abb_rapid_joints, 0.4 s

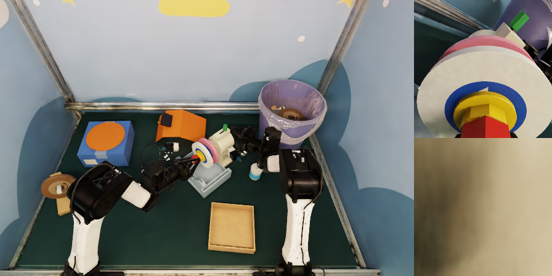R joints 1 129 69 49 -50 -97, 541 -172 110, 63 76 -12, 9 8 99, 50. L joints -32 121 46 72 17 -39, 402 -11 110, 65 -76 -7, -55 -53 65, 32. Camera -133 -43 882, 64 -2 -76, 0 -100 2
T_ROB_R: MoveAbsJ [0.8,128.7,69.0,48.7,-50.1,-97.2], vmax, fine, tool0;
T_ROB_R: g_MoveTo 49.9;
T_ROB_L: MoveAbsJ [-32.0,121.1,45.7,71.5,16.7,-39.5], vmax, fine, tool0;
T_ROB_L: g_MoveTo 32.0;

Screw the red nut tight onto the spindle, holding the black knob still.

T_ROB_R: MoveAbsJ [1.0,128.9,69.5,47.6,-50.4,-97.9], vmax, fine, tool0;
T_ROB_R: g_MoveTo 9.4;
T_ROB_L: MoveAbsJ [-32.3,121.1,45.5,71.8,15.5,15.4], vmax, fine, tool0;
T_ROB_L: g_MoveTo 0.0;
